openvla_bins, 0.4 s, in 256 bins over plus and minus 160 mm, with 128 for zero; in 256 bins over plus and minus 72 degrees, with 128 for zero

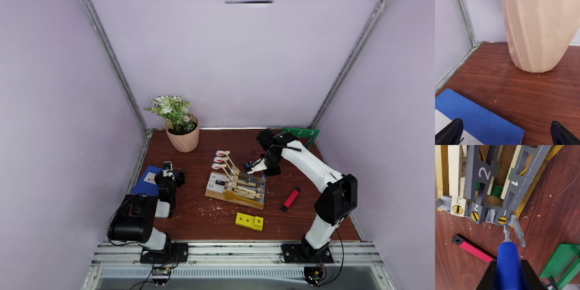R 235 131 827, 3 58 82, -10 -81 58, 23. L -247 139 917, -18 -54 82, 98 -8 16, 86. Camera 884, -1 -64 -77

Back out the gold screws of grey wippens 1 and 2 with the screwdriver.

126 127 129 128 175 189 35 128 128 128 128 128 128 255
